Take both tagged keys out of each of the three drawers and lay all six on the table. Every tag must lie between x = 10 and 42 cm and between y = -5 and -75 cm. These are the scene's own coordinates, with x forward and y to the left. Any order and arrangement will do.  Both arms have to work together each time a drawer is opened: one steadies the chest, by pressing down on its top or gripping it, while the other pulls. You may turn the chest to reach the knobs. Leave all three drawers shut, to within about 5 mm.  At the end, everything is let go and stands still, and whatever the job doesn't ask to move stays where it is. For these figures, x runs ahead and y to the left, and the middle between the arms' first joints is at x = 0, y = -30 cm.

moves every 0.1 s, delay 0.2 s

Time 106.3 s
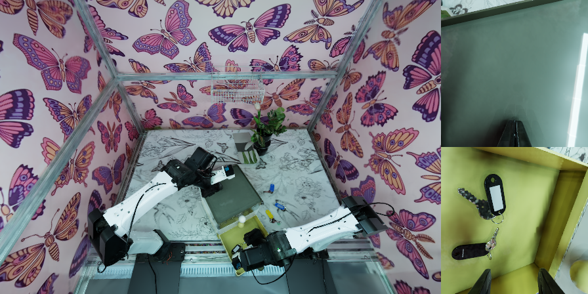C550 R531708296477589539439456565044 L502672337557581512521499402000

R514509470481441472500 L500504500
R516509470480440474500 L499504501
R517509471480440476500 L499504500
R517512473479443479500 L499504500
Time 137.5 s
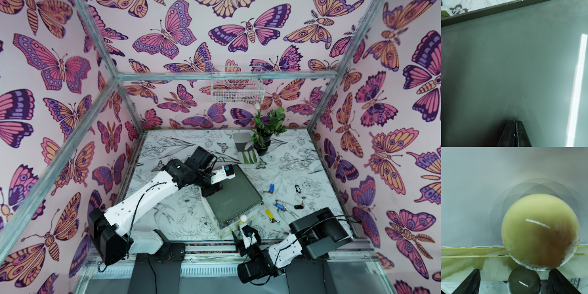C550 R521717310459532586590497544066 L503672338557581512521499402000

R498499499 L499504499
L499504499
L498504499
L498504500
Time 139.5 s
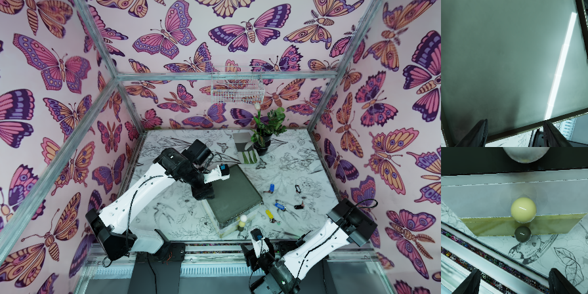C550 R529703294461557573589503545066 L493664329543591500523489403050

R508507499499499494500 L515461514515501484500
R506505499499499495500 L515463513514501485500
R505504499500499496500 L514473512511501487500
R503503500 L512485510506501491500
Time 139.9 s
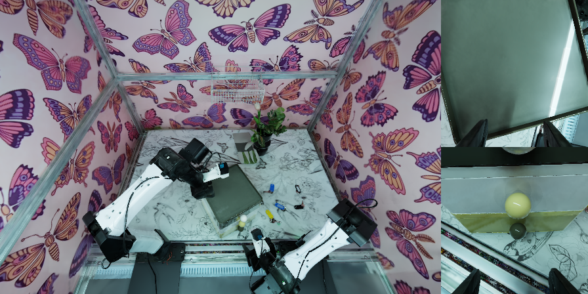C550 R530704294463559572589501545066 L494657331550586508522496403050

R502502500 L510494508503501495500
L507498505502501497500
L505500503
L503501502
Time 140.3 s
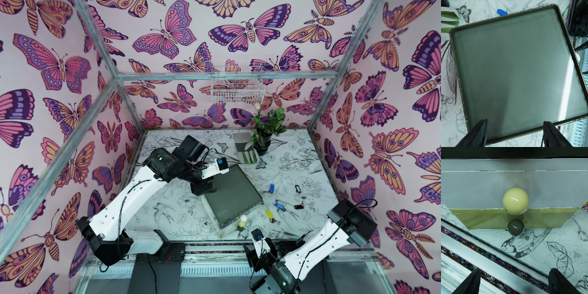C550 R531704294464560571589500546066 L496654332555583511522499402050

L501503501
L500503500
L500503499
L499502499
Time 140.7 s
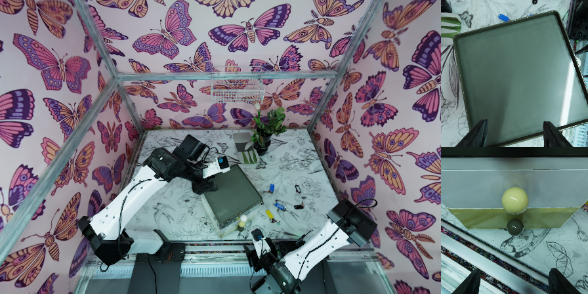C550 R531705294464560572589499546066 L497654333556582512521499402050

L499502499
L499502499
L499502499
L499502499
L499502499
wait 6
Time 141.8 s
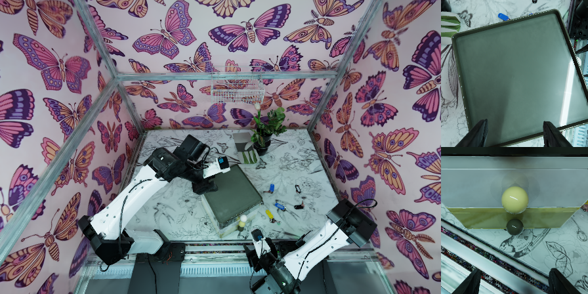C550 R531705294464560572589499546066 L496654333555582511521499402050

hold
hold
hold
hold
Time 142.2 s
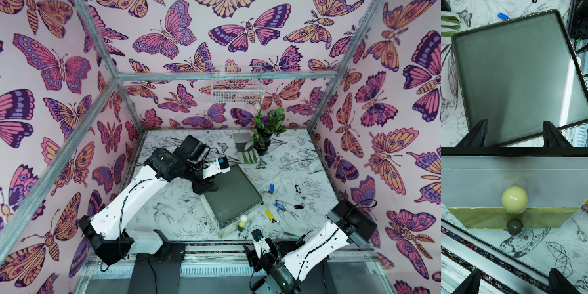C550 R531705294464560572589499546066 L496654333555583511521499402050

hold
hold
hold
hold
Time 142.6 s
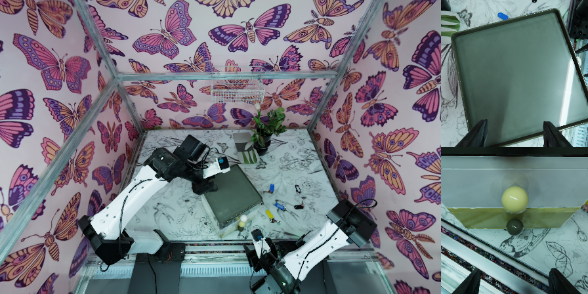C550 R531705294464560572589499546066 L496654333555583511521499402050

hold
hold
hold
hold
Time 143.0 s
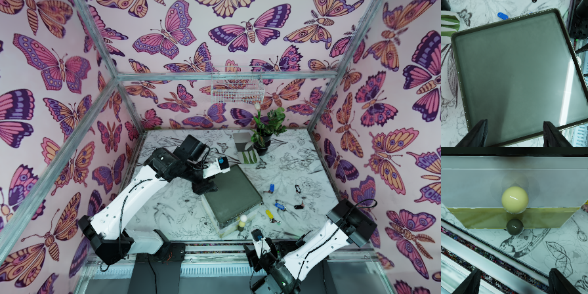C550 R531705294464560572589499546066 L496654333555583511521499402050

done
